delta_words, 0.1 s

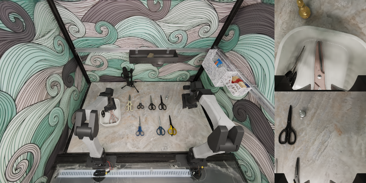R 369 723 445, -1 92 40, 100 0 2, 41. L -222 832 484, -13 93 34, 94 0 34, 42. Camera 878, 0 76 65, 100 0 0

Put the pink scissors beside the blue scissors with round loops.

R right 0 tipaway 0 close 1 L left 5 down 27 near 8 tipnear 3 tipleft 1 open 1
